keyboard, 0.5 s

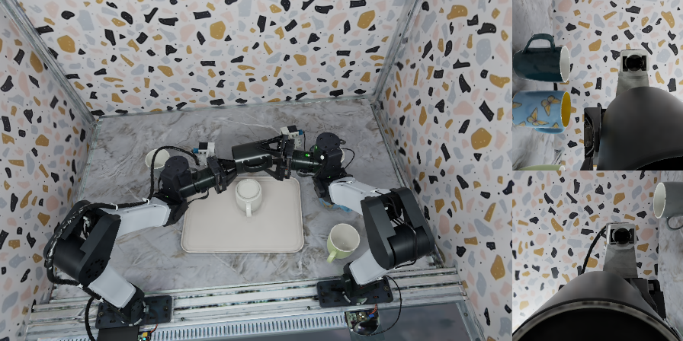R -7 695 499, -98 1 19, 0 100 -4, 81. L -61 731 492, 89 7 46, 6 -100 2, 8. Camera 943, -2 84 54, 100 2 0

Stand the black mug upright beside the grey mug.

R> d19 f1 s5 i1 z14 L> a27 f4 s10 k1 j3 x8
